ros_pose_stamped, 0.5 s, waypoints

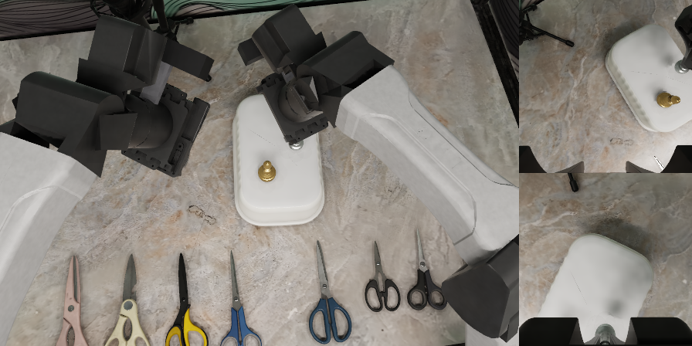R 405 -90 125, 34 11 -93, 35 -94 2, 10. L 374 103 186, 36 -26 -90, -58 -82 0, 46. Camera 139 6 735, 33 -5 -94, -14 -99 0
right_pose: {position: {x: 0.4051, y: -0.0901, z: 0.1248}, orientation: {x: -0.967, y: -0.176, z: -0.182, w: 0.024}}
right_gripper: {position: 0.0096}
left_pose: {position: {x: 0.3738, y: 0.1034, z: 0.1861}, orientation: {x: 0.929, y: -0.293, z: 0.214, w: 0.070}}
left_gripper: {position: 0.0465}

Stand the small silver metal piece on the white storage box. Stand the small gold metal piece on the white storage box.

right_pose: {position: {x: 0.4348, y: -0.0874, z: 0.1050}, orientation: {x: -0.966, y: -0.183, z: -0.183, w: 0.025}}
right_gripper: {position: 0.0000}
left_pose: {position: {x: 0.3759, y: 0.1038, z: 0.1868}, orientation: {x: 0.929, y: -0.292, z: 0.218, w: 0.068}}
left_gripper: {position: 0.0463}
